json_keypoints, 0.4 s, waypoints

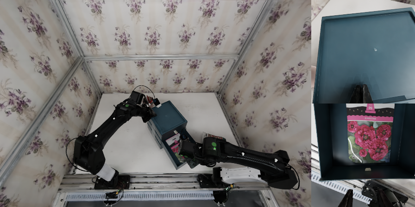R 83 -136 190, 24 5 -97, 49 -87 8, 31. L 329 53 233, 27 -68 -68, -93 -36 -1, 0. Camera -133 49 889, 65 0 -76, -1 -100 0
{"right": {"points": [53.5, -141.2, 306.4, 70.0, -113.6, 188.1, 95.2, -157.6, 192.3]}, "left": {"points": [296.9, 134.7, 314.0, 320.2, 49.0, 232.7, 338.8, 56.2, 232.9]}}

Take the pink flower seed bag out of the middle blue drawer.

{"right": {"points": [80.5, -112.1, 299.1, 88.9, -59.8, 188.3, 116.0, -104.0, 181.8]}, "left": {"points": [296.5, 135.1, 305.7, 317.7, 51.9, 221.3, 336.3, 59.3, 221.0]}}
